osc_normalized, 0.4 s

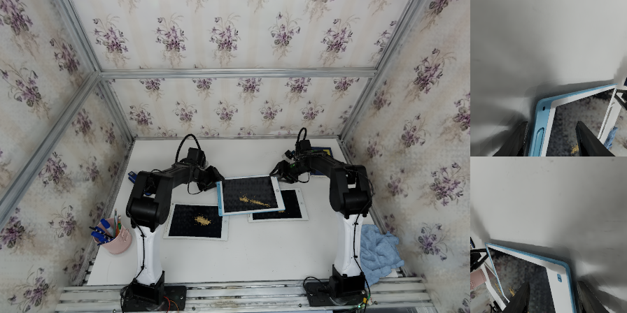R 471 -161 27, 18 62 -76, -11 -75 -65, 46. L 448 103 27, 27 -60 -75, 24 -71 66, 45. Camera -129 56 882, 65 -3 -76, -3 -100 2

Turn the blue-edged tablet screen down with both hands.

[0.012, 0.008, 0.098, 0.159, -0.214, 0.101, 0.23, 0.021, -0.018, 0.130, -0.134, -0.244, -0.095, 0.23]
